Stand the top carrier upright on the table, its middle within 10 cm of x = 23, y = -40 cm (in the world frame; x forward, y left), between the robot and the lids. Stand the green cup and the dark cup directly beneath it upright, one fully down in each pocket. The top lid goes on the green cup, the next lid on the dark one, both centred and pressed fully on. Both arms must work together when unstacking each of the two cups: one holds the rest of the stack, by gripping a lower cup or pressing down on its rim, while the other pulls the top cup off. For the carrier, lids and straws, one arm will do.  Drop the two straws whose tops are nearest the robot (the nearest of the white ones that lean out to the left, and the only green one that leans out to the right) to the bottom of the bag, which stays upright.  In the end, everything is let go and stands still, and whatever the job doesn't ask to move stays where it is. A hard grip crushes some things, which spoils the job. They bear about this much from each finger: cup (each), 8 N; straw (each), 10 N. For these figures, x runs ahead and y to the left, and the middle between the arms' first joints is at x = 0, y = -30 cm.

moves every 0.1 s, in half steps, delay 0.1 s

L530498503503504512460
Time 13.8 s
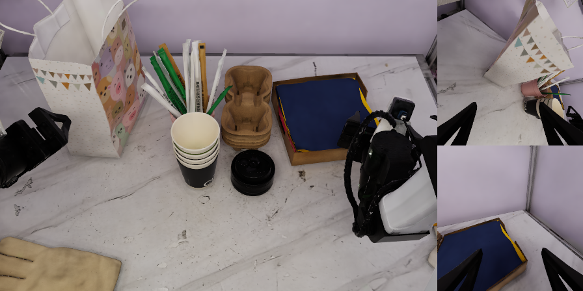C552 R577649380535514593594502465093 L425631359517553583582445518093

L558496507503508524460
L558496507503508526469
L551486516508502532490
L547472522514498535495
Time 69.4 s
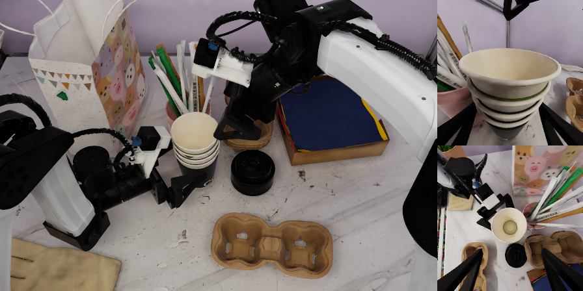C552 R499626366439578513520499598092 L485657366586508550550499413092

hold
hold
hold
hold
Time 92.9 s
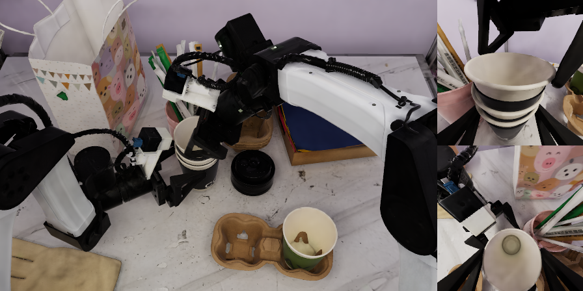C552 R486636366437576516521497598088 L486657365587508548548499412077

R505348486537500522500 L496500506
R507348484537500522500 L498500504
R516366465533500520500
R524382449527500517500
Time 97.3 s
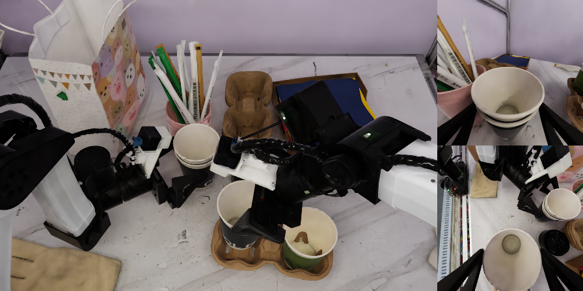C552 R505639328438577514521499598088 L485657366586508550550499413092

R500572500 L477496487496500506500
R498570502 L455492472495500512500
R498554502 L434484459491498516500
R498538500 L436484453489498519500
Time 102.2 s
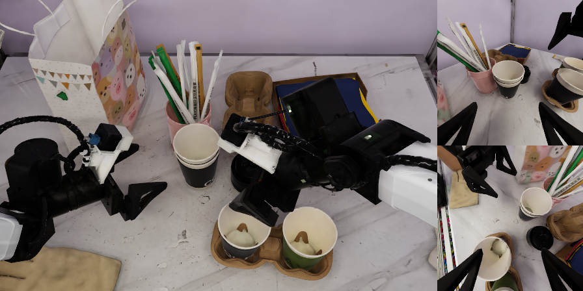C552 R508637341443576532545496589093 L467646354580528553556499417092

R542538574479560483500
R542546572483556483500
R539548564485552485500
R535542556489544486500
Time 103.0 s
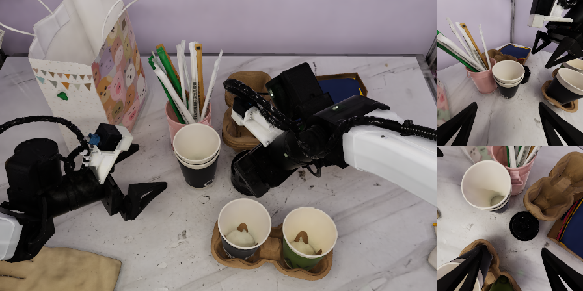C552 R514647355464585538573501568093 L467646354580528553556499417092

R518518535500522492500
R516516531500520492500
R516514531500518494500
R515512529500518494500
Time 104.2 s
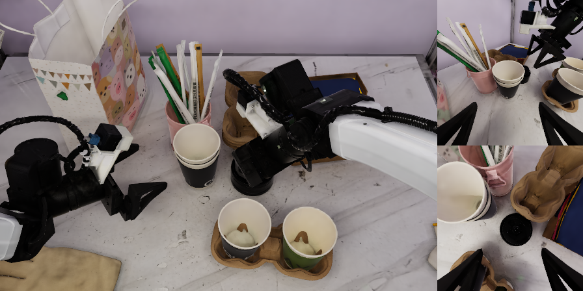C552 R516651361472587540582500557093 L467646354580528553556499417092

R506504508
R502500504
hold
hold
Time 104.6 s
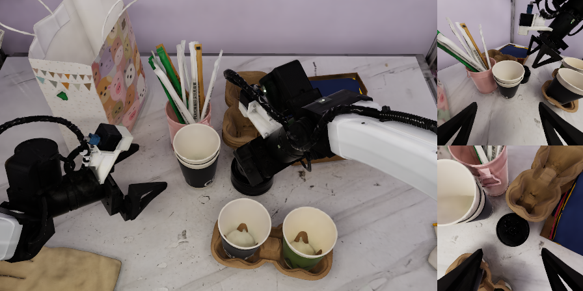C552 R517652362474588541583499555093 L467646354580528553556499417092

hold
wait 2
R493522512500498500495
R489540525498498500495
R487552531498498500495
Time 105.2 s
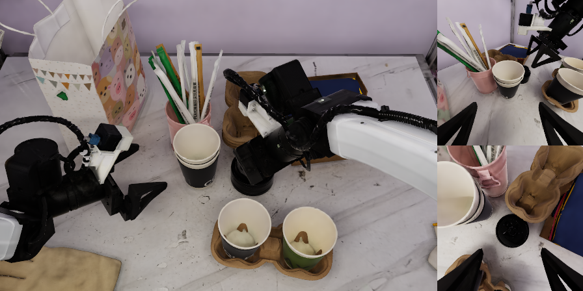C552 R516654363474588541583499555089 L467646354580528553556499417092

R489546529
R493526522
R493518518
R495518512
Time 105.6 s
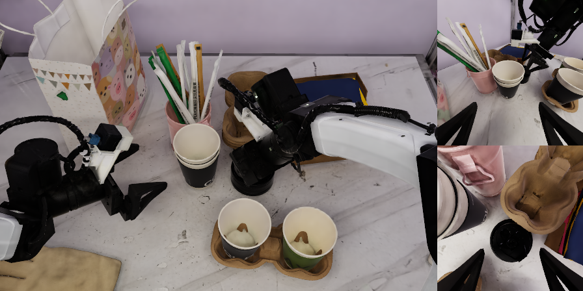C552 R515660367475588540584499555087 L467646354580528553556499417092

R496522508
R498524504
R500526502
R500530498
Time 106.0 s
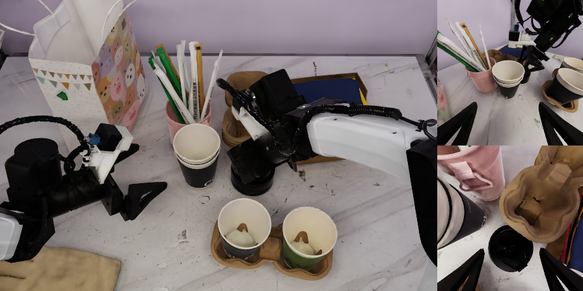C552 R514662369474587542584499555087 L467646354580528553556499417092

R502532496
R504528494
R506524490
R507522488
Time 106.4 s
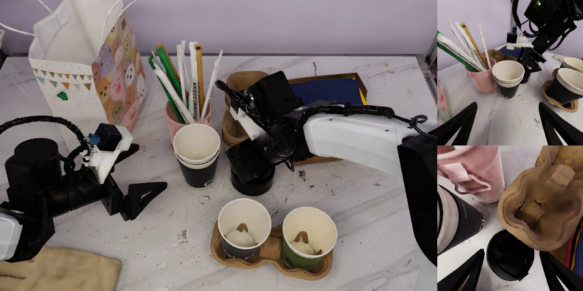C552 R513663370474587543584498555087 L467646354580528553556499417092

R507522486
R507522486
R507522484494498498500
R507520486
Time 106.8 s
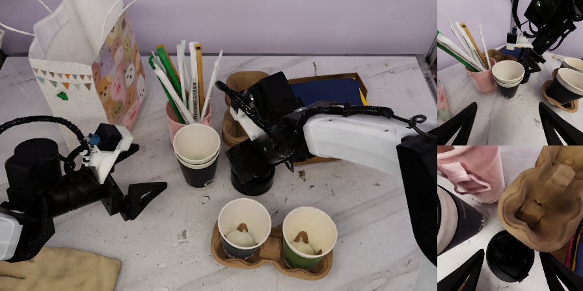C552 R513665370474587542584498555087 L467646354580528553556499417092

R504512490
R500504496
hold
hold
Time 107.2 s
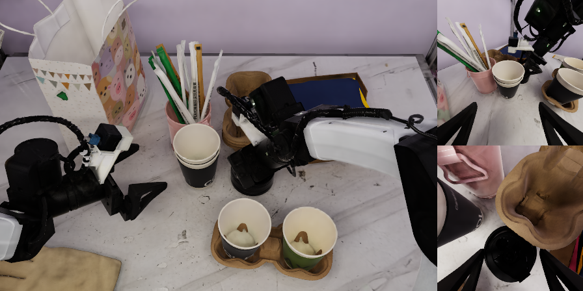C552 R514666369474588541583499555087 L467646354580528553556499417092

hold
hold
hold
R500500500500500500494
R500500500500502500494
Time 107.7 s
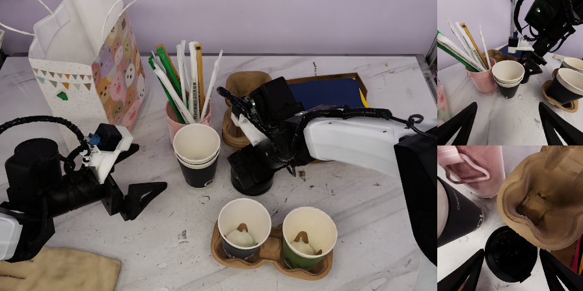C552 R514666369474588540583499555085 L467646354580528553556499417092

R500500500500502500488
R500500500500500498488
R500500500500500498488
R500500500500502500488
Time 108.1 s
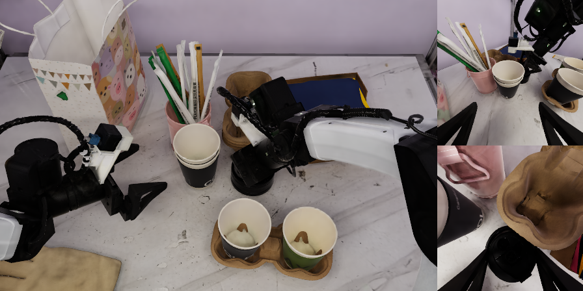C552 R514666369474588540583499555071 L467646354580528553556499417092

R500500500500502500490
R500500500500500498494
R500500500500500498494
R502500502500500500494
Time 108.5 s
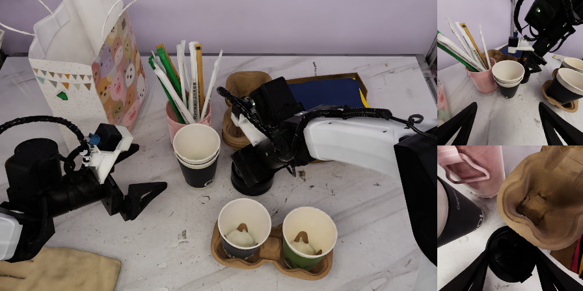C552 R514666369474588540583499555070 L467646354580528553556499417092

R502500502500500500504
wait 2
R500482492504500502500
R499466484508500504500
R499444478514500507500
R501420474520500509500
R495394476527500513500
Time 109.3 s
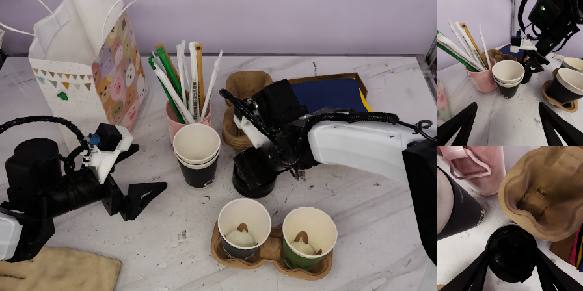C552 R515663366473586543583499555070 L467646354580528553556499417092

R495382476529500515500
R510378457521502511500
R525380439512502507500
R540388416502502502500
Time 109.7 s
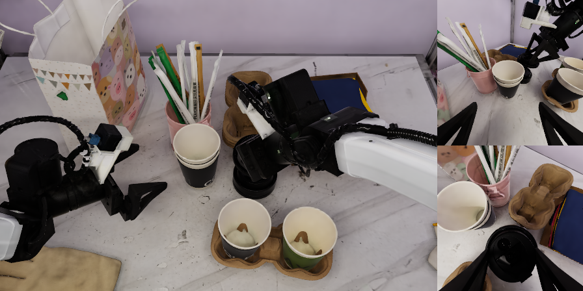C552 R515644361467578554583497555070 L467646354580528553556499417092

R549392402496502498500
R551418401492500494500
R552438405490500494500
R552462407488500493500
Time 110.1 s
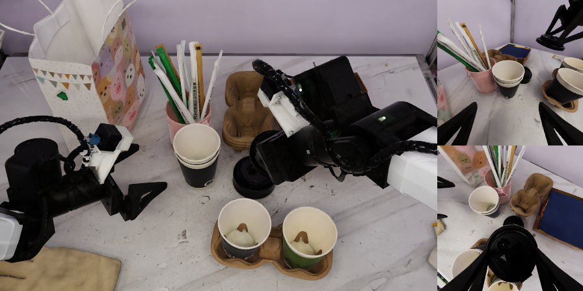C552 R522630348467578553583497555070 L467646354580528553556499417092

R539478430488500495500
R541488432490500494500
R545494430490500494500
R552498417490500494500
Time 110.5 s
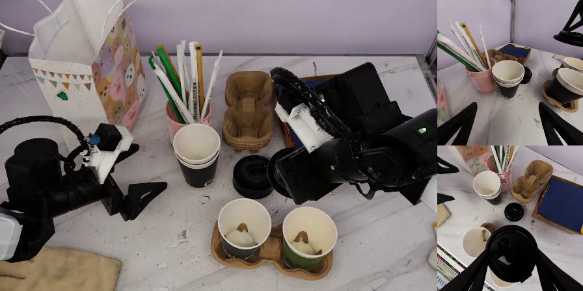C552 R528628338470582548583498555070 L467646354580528553556499417092

R545502432492500494500
R541520432488498495500
R535530436488498495500
R535534436488498495500
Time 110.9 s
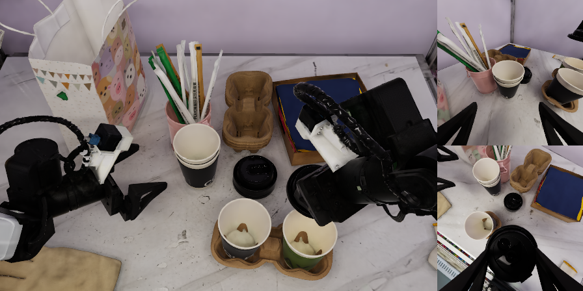C552 R534629329473585545584498554070 L467646354580528553556499417092

R529526441490496496500
R516524459494496498500
R507528472
R499528480
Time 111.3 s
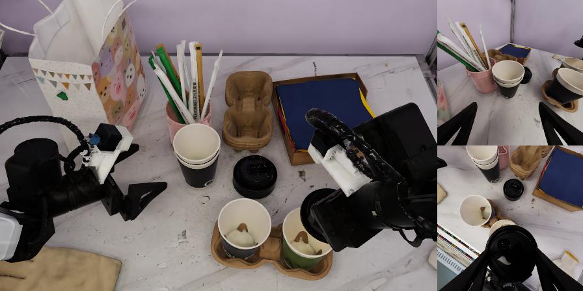C552 R538634323475587542584498554070 L467646354580528553556499417092

R497520486
R494512492
R492510496506500504500
R492510496506500504500
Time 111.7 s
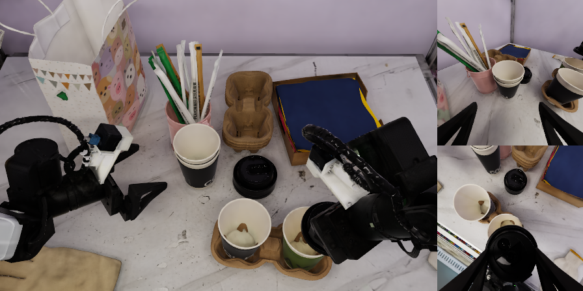C552 R538638321476589539583499555070 L467646354580528553556499417092

R492510498506500504500
R496502500506502504500
R496496502506502504500
R498494502506502504500
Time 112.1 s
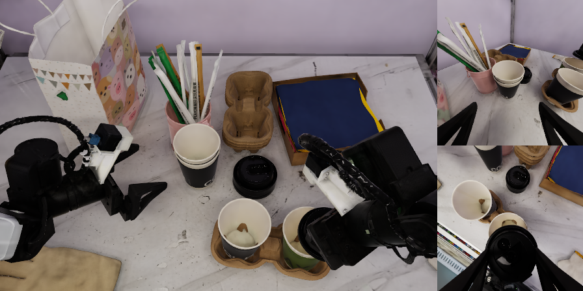C552 R537640320475589539583499556070 L467646354580528553556499417092

R498494502506500504500
R498494502506500504500
R498494502
R498494500
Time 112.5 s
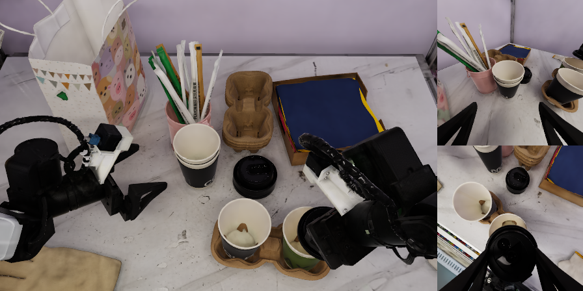C552 R537640320474588540583499555070 L467646354580528553556499417092

R498498500
hold
hold
hold
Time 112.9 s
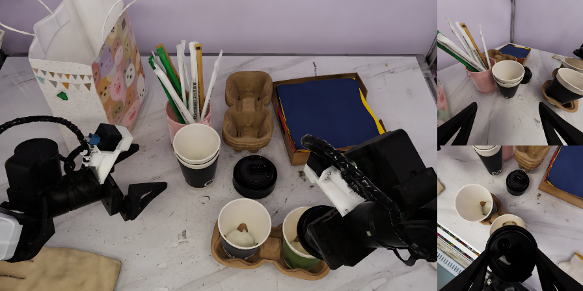C552 R537639320474587541583499555070 L467646354580528553556499417092

hold
R494498506506500504500
R488496511512500507500
R485494515514500509500
R483490517517500511500
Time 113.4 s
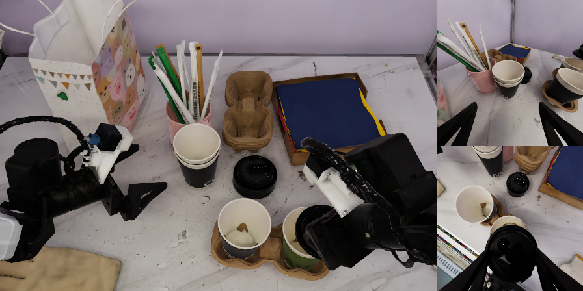C552 R536640320471585544583499556070 L467646354580528553556499417092

R483490519519502511500
R483490519519502511500
R485490519517502511500
R491488516512502507500
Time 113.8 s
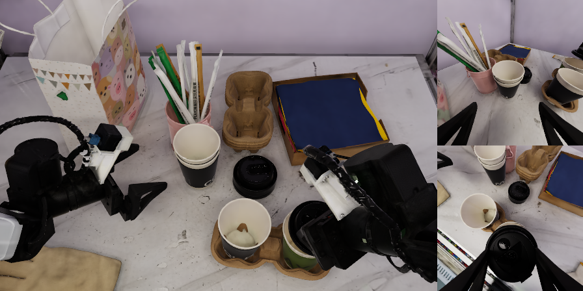C552 R534639322467580551583499556070 L467646354580528553556499417092

R495492512506502506500
R496492508
R498496506
R498496504
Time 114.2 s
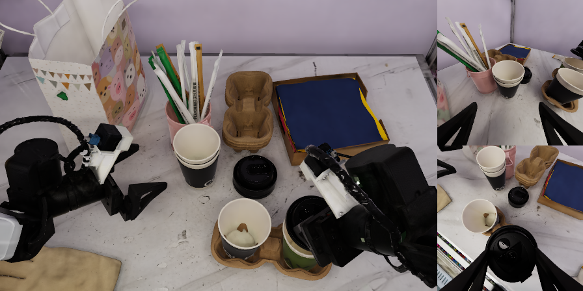C552 R533638323466578553583499555070 L467646354580528553556499417092

R498498504
hold
hold
R498516502492500494500
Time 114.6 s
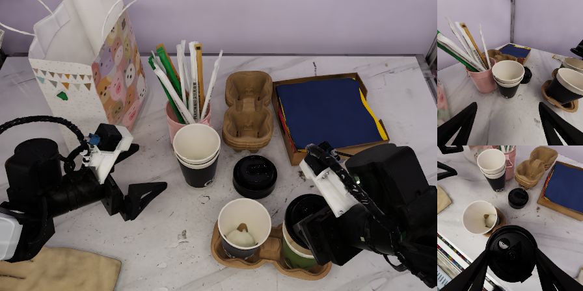C552 R533638323466577553583499555070 L467646354580528553556499417092

R498532502486500491500
R498532502486500491500
R500534502485500489500
R500528500488500491500
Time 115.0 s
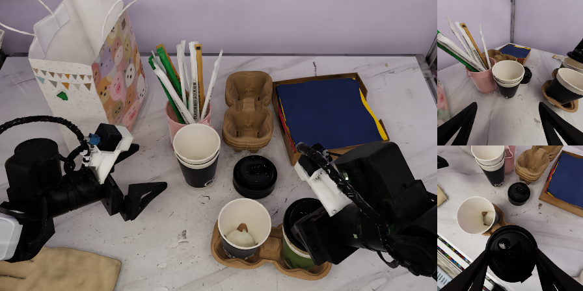C552 R532642324469582548583499555070 L467646354580528553556499417092

R500520500492500492500
R502520500492500494500
R502518500492500494500
R502522498492500494500
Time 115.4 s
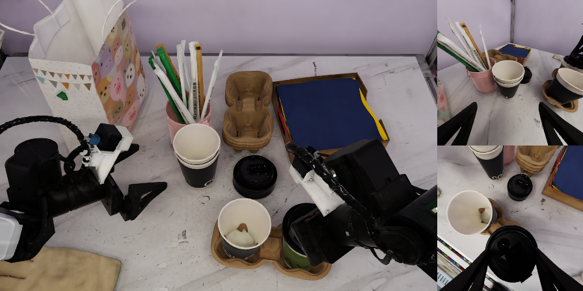C552 R532645324472585544583499555070 L467646354580528553556499417092

R504522494494498494500
R507526488494498494500
R511528483492500494500
R511528483492500494500
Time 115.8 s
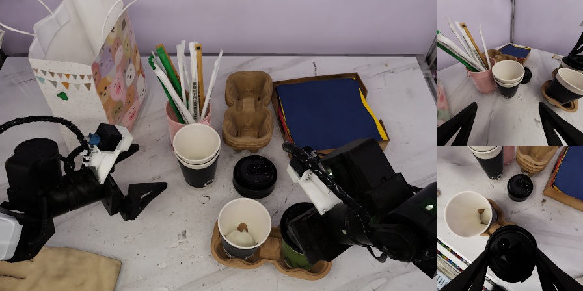C552 R532646325472585544583499555070 L467646354580528553556499417092

R509526486492500494500
R509526488492500494500
R508520490492500494500
R508520490492500494500
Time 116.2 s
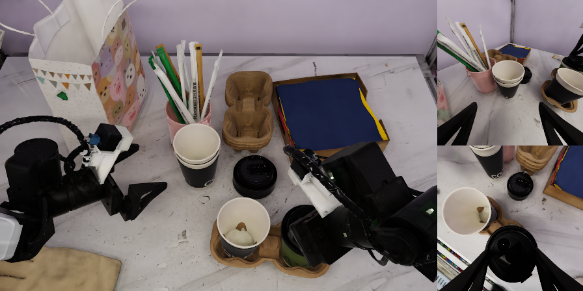C552 R532647325472585544583499555070 L467646354580528553556499417092

R505520488492498494500
R508516490494498494500
R508514490494500496500
R508514490494500496500
R507514488494500496500
R507514488494498494500
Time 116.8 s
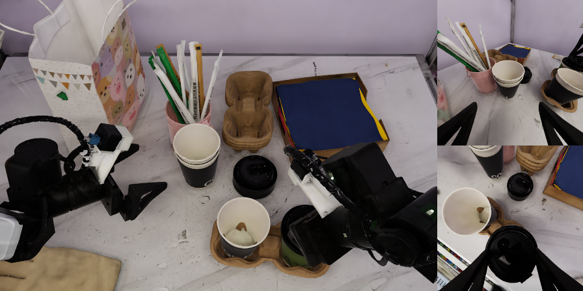C552 R532647325471585544583499555070 L467646354580528553556499417092

R507514488494498494500
R508514490494500494500
R508514490494500494500
R508514490494500494500
R508514490494500494500
R508510490494500494524
R506508492494500494524
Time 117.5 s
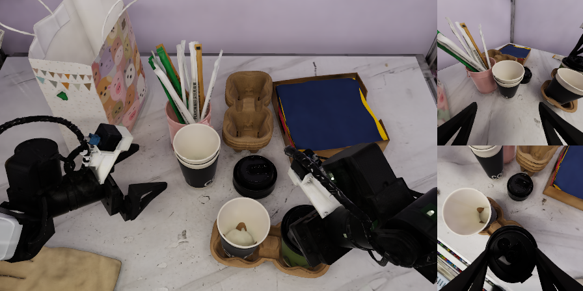C552 R532647324472585544583499555074 L467646354580528553556499417092

R504500496494500496516
R502496496496500496500
R504468496508500504500
R508442496520500509500
